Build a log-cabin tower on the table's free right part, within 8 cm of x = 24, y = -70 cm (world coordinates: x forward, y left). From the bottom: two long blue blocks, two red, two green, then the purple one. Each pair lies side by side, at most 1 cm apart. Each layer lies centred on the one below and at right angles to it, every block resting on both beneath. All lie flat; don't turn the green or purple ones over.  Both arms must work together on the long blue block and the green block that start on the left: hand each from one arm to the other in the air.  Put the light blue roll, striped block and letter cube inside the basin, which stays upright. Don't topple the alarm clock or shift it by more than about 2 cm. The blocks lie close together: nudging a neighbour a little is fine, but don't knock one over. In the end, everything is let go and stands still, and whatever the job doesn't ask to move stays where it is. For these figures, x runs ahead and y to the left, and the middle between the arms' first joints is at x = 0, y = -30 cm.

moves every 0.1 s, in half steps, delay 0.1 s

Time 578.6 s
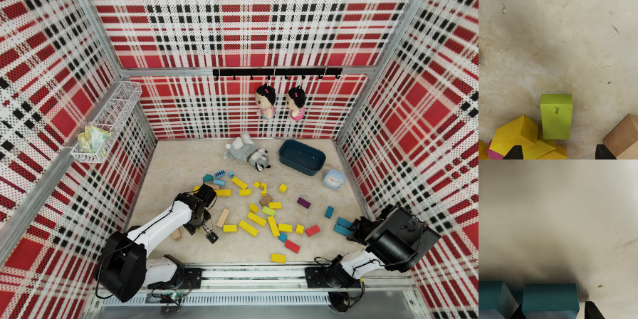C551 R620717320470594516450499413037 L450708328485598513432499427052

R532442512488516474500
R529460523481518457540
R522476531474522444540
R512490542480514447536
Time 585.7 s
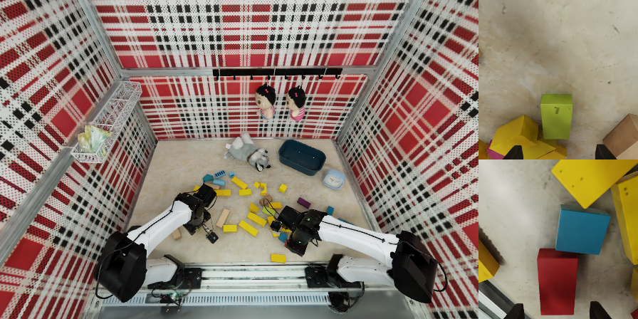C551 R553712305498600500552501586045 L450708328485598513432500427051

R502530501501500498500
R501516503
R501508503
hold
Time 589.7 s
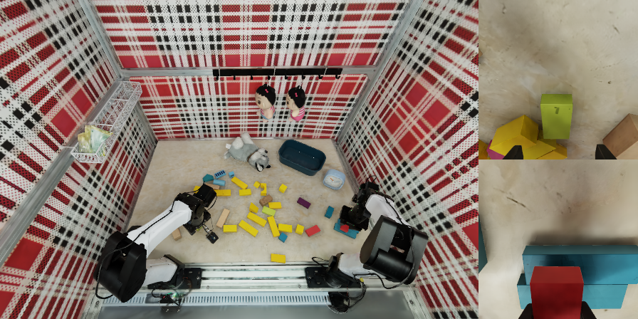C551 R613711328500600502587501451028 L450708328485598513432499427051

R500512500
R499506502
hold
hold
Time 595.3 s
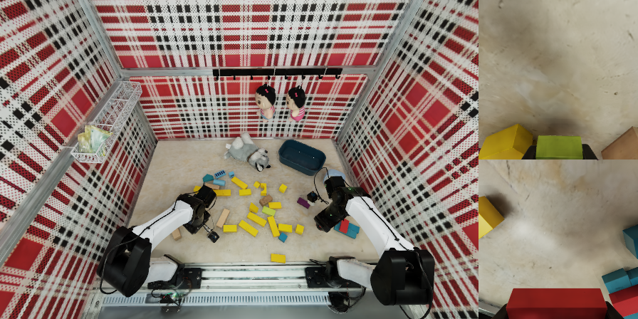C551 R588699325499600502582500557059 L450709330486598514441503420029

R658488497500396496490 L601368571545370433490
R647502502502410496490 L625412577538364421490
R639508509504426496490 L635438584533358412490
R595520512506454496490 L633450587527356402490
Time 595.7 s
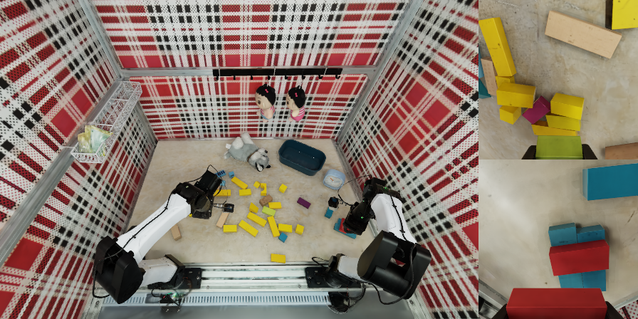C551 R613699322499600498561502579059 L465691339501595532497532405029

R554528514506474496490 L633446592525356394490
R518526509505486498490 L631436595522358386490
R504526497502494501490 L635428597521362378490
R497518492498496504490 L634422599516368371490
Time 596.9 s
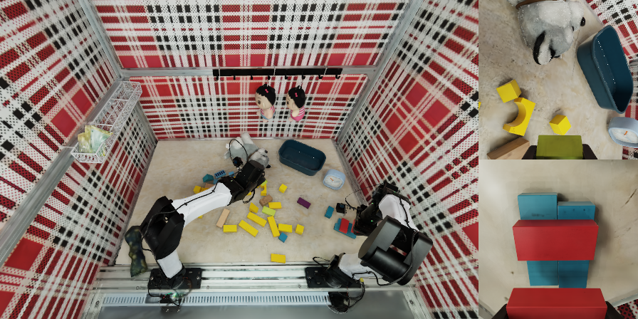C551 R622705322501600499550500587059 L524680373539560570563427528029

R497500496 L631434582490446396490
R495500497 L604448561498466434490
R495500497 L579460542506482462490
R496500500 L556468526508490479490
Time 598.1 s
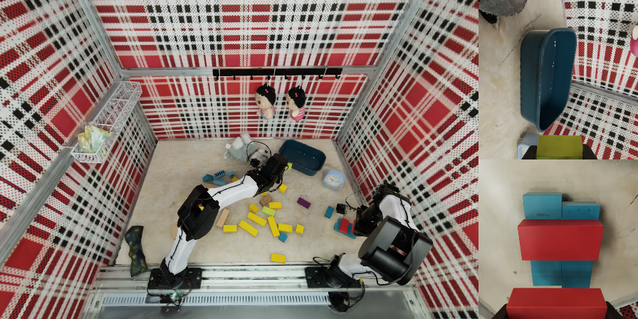C551 R621705321499600499550501587059 L549677387544547577516412545029

L511476505506498492490
L507484504504498496490
L502496501
hold
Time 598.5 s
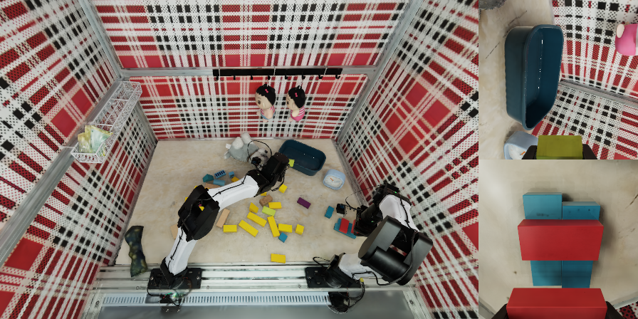C551 R621705321499600499550501587059 L550673388545542579512410541029

L500506500
L501506498
L501504498
hold
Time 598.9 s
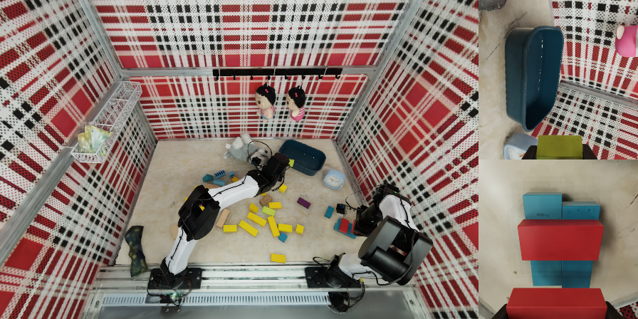C551 R621705321499600499550501587059 L550673388544542579512410541029

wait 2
R509516509504502497490
R515534519506502496490
R510544516504502496490
R504546515504502497490
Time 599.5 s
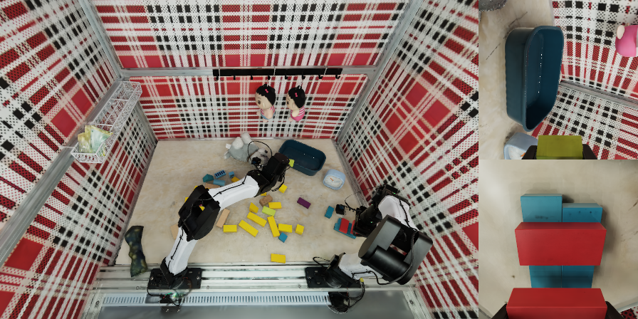C551 R621707322499600499550501587059 L551673388544542579512410541029

R499534511503502499490
R495524509500500500490
R496514512
R497508510
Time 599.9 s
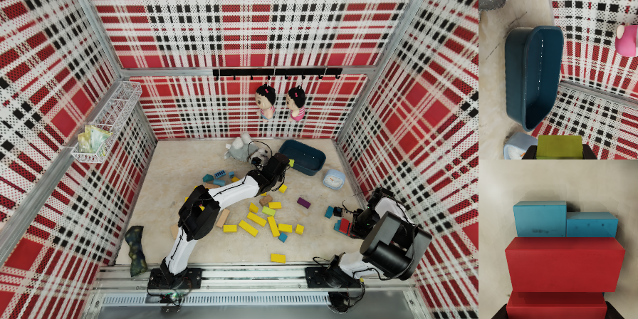C551 R621713321499600498550502587059 L551673388544542579512410541029

R500506509
R501504507
R501504507
R501504507
R502504505
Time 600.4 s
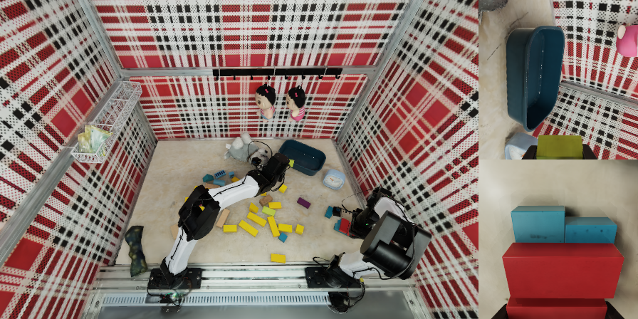C551 R621713322499600498550502587059 L550674388544543579512410542029

R500502504
hold
hold
hold
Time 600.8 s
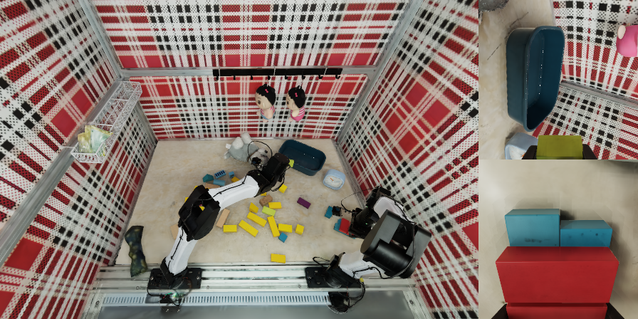C551 R621713323499600499550502587059 L550674388544543579512410542029

hold
R501500498500500500524
R501500498500500500524
R496500491496500503517
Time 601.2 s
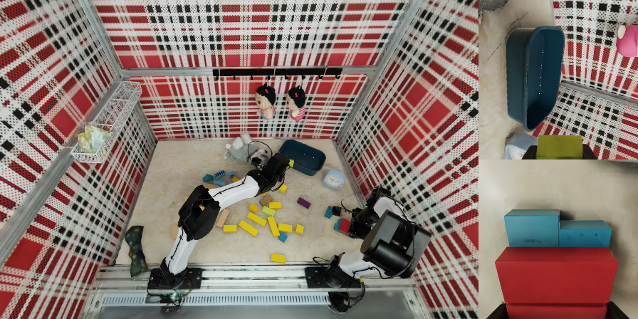C551 R621713323499600499550502587073 L550674388544543579512410542029

R488500483493502505500
R483462485494512508500
R479424485496522512500
R473378513516558513488
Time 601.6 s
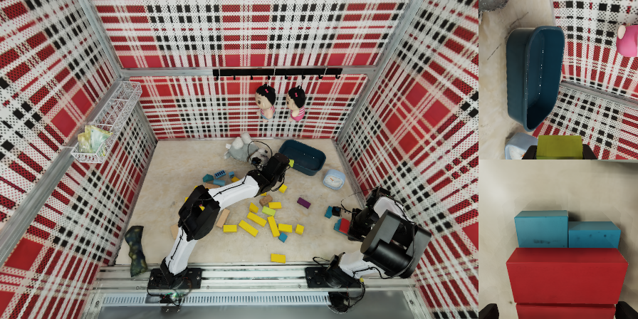C551 R619712321497600496552505585082 L550674388544543579512410542029

R467344539537590512488
R447358556547610517493
R432384564549618527500
R418418569549618540500
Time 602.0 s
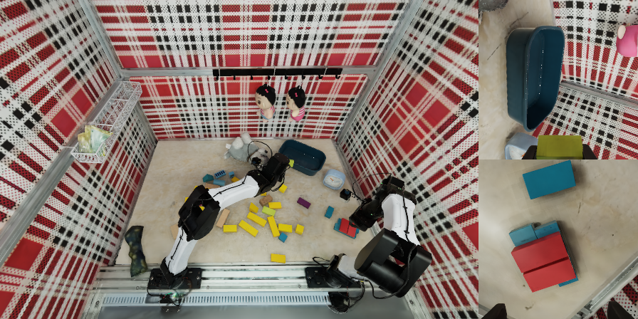C551 R615692329497598517580492560070 L550674388544543579512410542029

R422432575550622548500
R425436577550624557500
R429440578552622562500
R435436579553620572500
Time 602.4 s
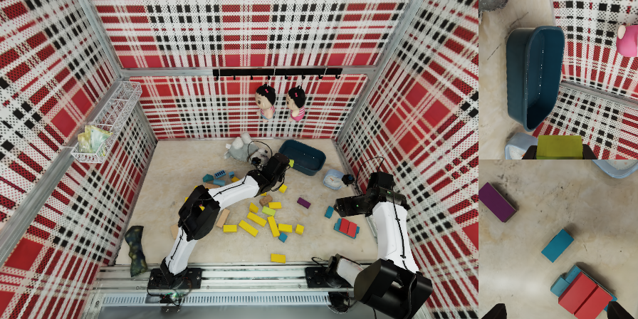C551 R601683338493591541599503510070 L550674388544543579512410542029

R438430583555618577500
R441420587558616585500
R443412590560612591500
R447406592562610599500
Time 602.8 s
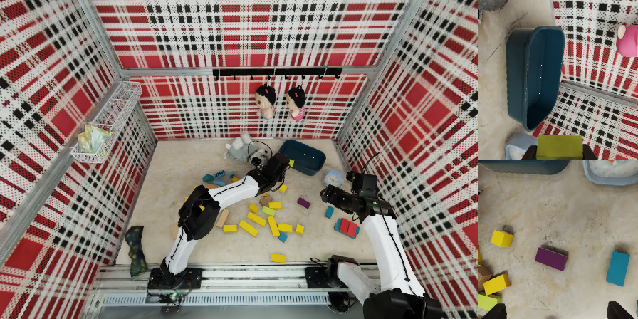C551 R588677346489578562585540465070 L550674388544543579512410542029

R447398592563606606500
R439388595563598615500
R433380596563592624500
R424392596555574613500
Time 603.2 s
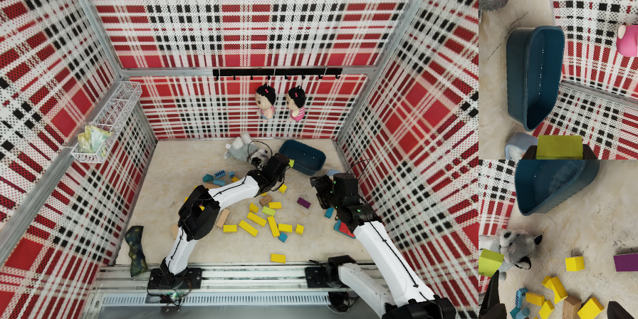C551 R575670356487558580536578449070 L551674388544543579512410542029

R420412596547558602500
R444448584532536565500
R469474570524520532500
R497484550518514513500
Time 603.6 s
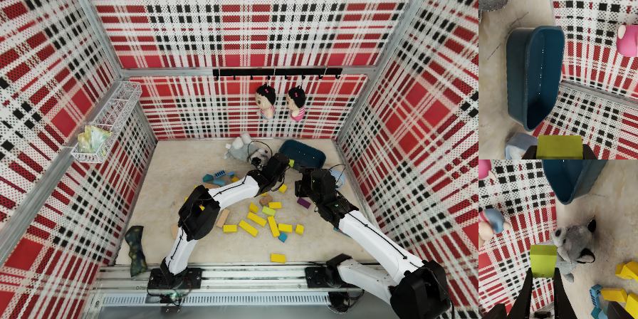C551 R560668367484544588492588454070 L551674388544543579512410542029

R508492538514510503500
R512482526513510502500
R512474520515508501500
R512466515515508501500
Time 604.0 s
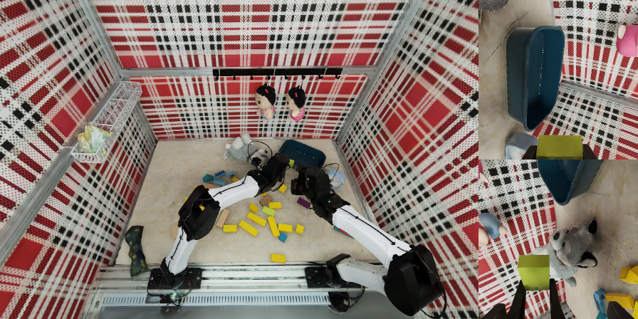C551 R559672371485545588489588454070 L551674388544543579512410542029

R514464516515508501500
R515466514515508501500
R513466513515508501500
R512470513513508500500
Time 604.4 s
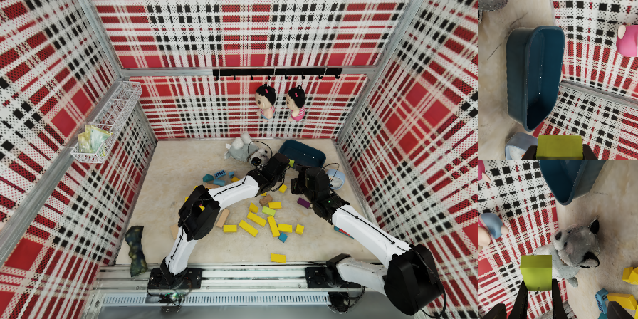C551 R559671371485543589489589455070 L551674388544543579512410542029

R511478510509506500500
R508484506506504501500
R505490503
R500492500
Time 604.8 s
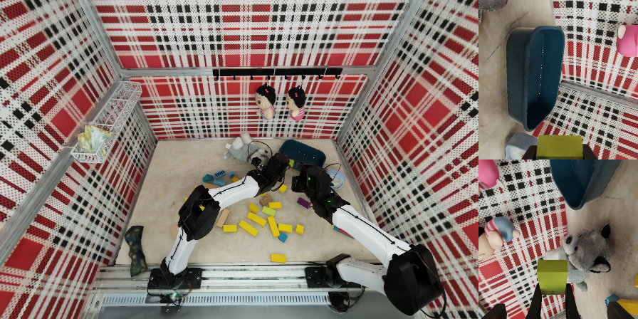C551 R560668372488539591487590459070 L551674388544543579512410542029

R498494499
R498496499
R498496499
R498496499
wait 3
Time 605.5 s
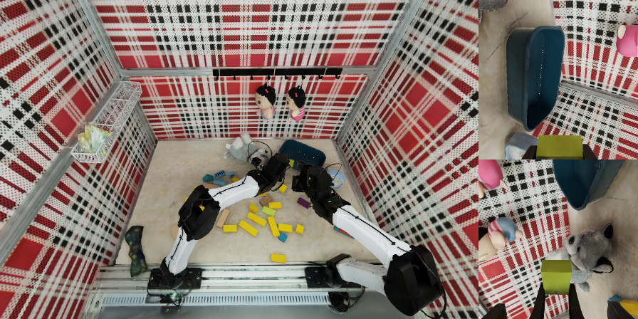C551 R561668373488538592486591460070 L551674388544543579512410542029

R491498513502498501500
R485498526503498504500
R481502537504496504500
R478508543503496504500
R482514545
R485512544
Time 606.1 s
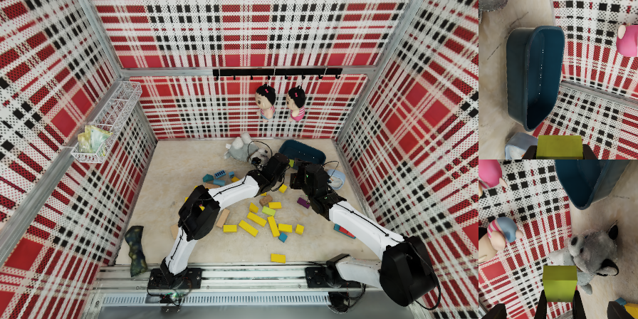C551 R559669377488538592486591461070 L551674388544543579512410542029

R487514538499498502500
R490516533
R491512522
R493510514
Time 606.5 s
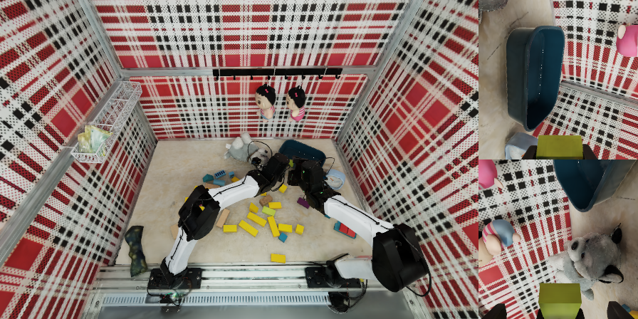C551 R558671382488538592486591460070 L551674388544543579512410542029

R493506510
R494506508
R494506508
R492508507
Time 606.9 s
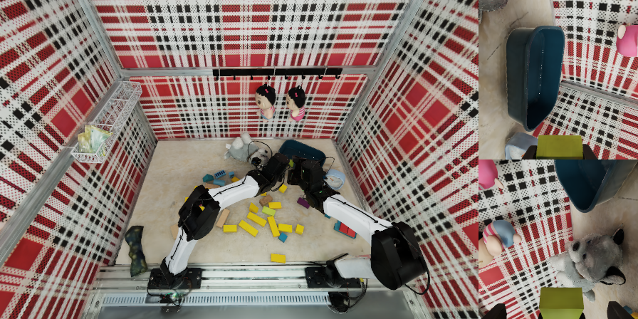C551 R558671382488538592485591461070 L551674388544543579512410542029

R493506505
R496504503
R497498501
hold
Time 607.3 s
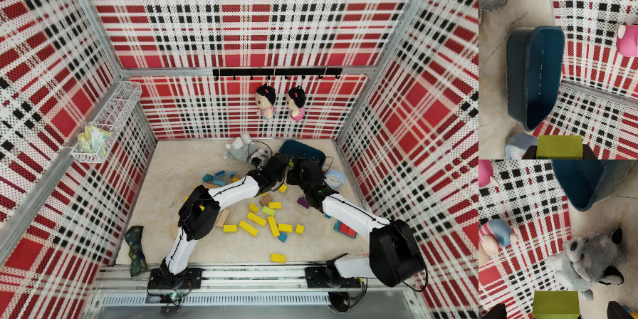C551 R557672383487538591486590460070 L551674388544543579512410542029

hold
hold
hold
hold
R500502500498500499460
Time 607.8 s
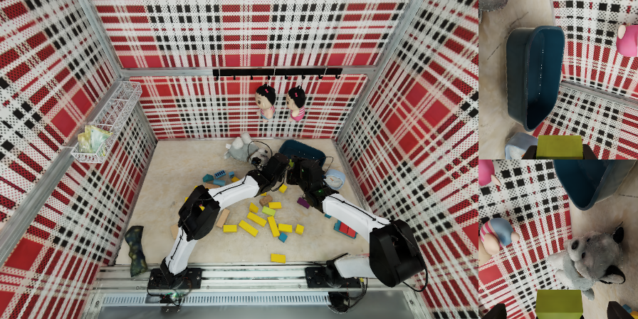C551 R557671383486538591486591460070 L551674388544543579512410542029

R500502500498500499460
R500502500498500499466
R500502500498500499486
R502500501500500500489
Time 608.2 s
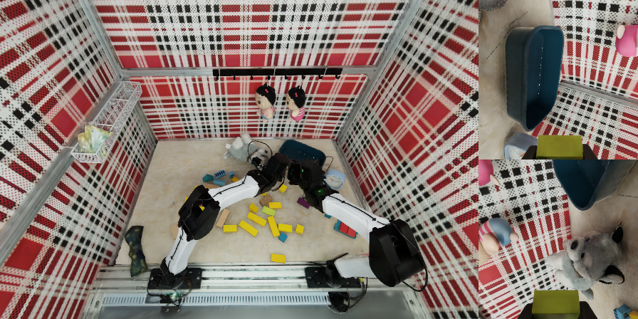C551 R557672383486539591486590460029 L551673388544542579512410542029

R500500500500500500490
R500500500500500500490
hold
L498502499498500499527
L498500499498500499527
R504506497496502498490 L497502501500500500520
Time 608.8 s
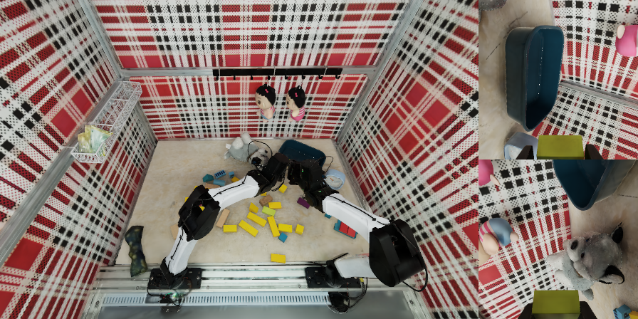C551 R557672383486538591486590460029 L551673388545542579512410542045

R504514496495502497490 L497502501
R506518458485496499490 L482486473499502506500
R505522420479492498490 L468472444499508511500
R534534374461486511490 L415500424489526544519
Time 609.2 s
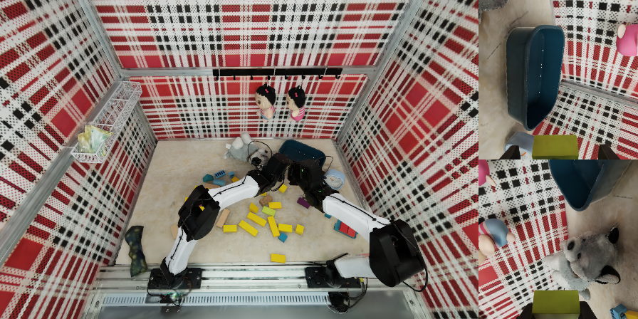C551 R557672382486541590487589457029 L550674387544543578513410542056

R563550344446482522490 L373522418482542571519
R593568343430486532490 L340554444474558592510
R600582347421486536490 L320586470466566604500
R598588350412490536490 L311610483455578612500
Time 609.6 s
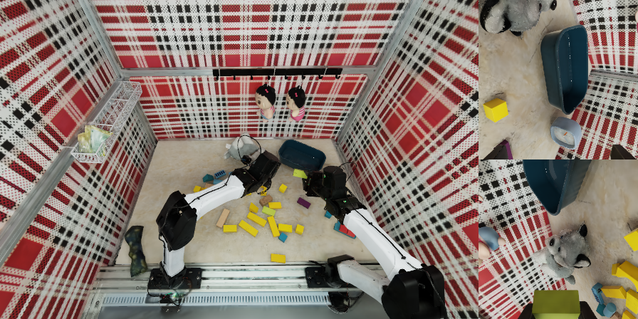C551 R572672365481554582480579443029 L533672377543560567544421542074

R593574352412490536490 L316610479446590612500
R592554354413494535490 L326598473440604602500
R593556352409496535490 L324606467431612597500
R595560355412498532490 L323608469428614585500
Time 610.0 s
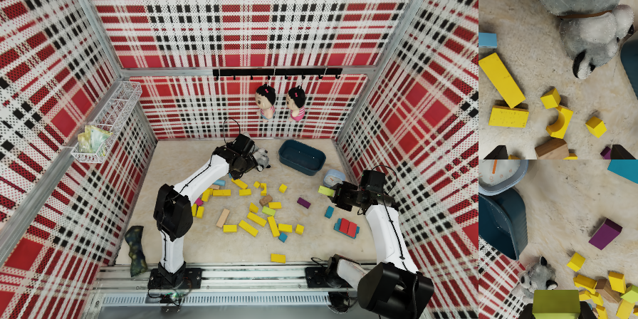C551 R598681349478579557464547420029 L506682381526588540587461529074

R598556364418500528490 L325598474430612572500
R591554387439502523490 L352590490444588548500
R590552406453504514490 L380582507460564531500
R555556436470502510490 L426578505476536517500
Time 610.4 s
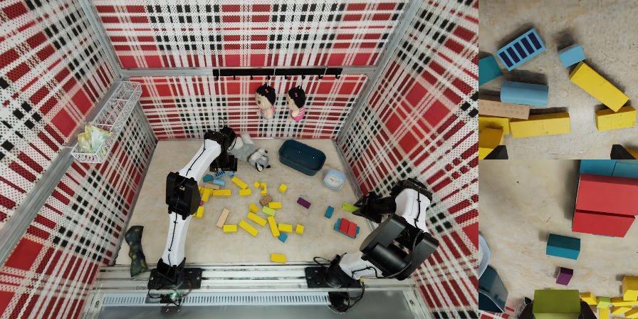C551 R622690335472592529452513413029 L481695385506599509600494493074

R527554460483502507490 L462574505488516510500
R493544474489500508490 L480564490489506508500
R475540474489500512490 L487556482487502507500
R468532475488500514490 L489536486490500506500
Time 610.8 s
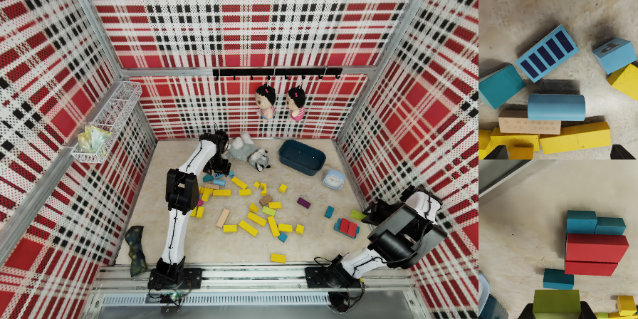C551 R630697331472593524450508414029 L473704386503600503599497485074

R471522477489502512490 L489528486491500504500
R475514478490502511490 L490524488493500505500
R475512478490502511490 L491522487493500505500
R473512478490502511490 L490518488493500505500
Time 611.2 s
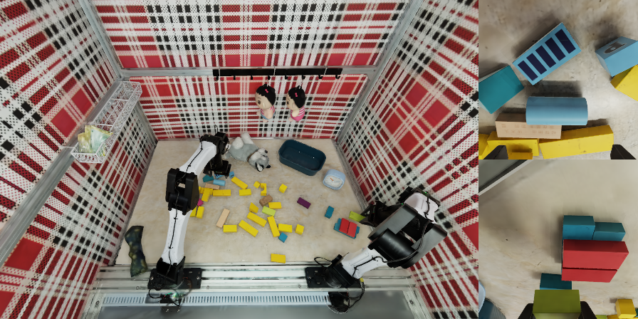C551 R629699331472593524450507413029 L473706385503600502599497485074

R473512478489502512490 L490518488493500505500
R476508481490502511490 L490514488493500505500
R482502487492502507490 L492514489494500504500
R488502489495502506490 L495510493
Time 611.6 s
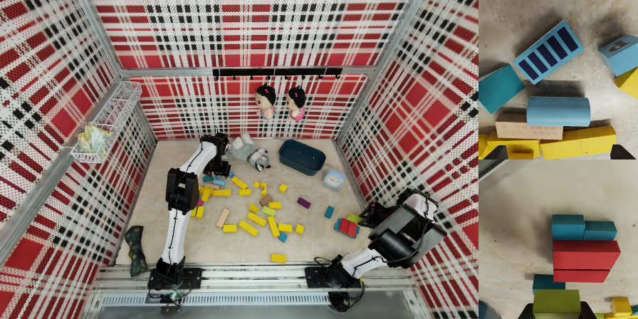C551 R628700329469593522450504413029 L473706385502600501599498485074

R492500494 L496510494
R495500497 L499506497
L499506497
L499504497
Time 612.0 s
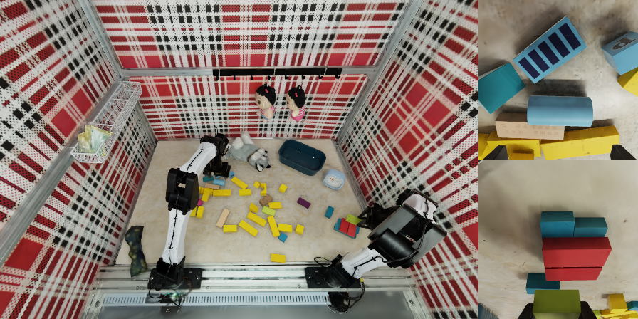C551 R626701328467592520450501413029 L472707384501600500599499485074

hold
hold
hold
hold
